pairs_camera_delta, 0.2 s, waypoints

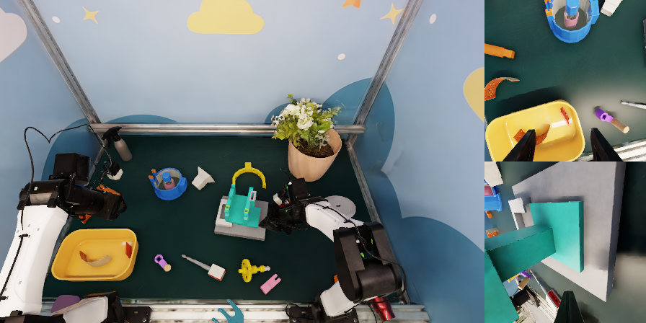R 71 218 894, -68 37 63, 69 60 40, 0. L -374 129 753, 9 25 96, 97 21 -15, 55. Camera 898, 0 -63 -77

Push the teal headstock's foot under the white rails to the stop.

R: position x=-18 y=-17 z=+31 rotation rx=+6.3 ry=-12.4 rz=+5.5 | L: position x=+0 y=+0 z=+0 rotation rx=-0.2 ry=+0.0 rz=-0.1 grip=+1
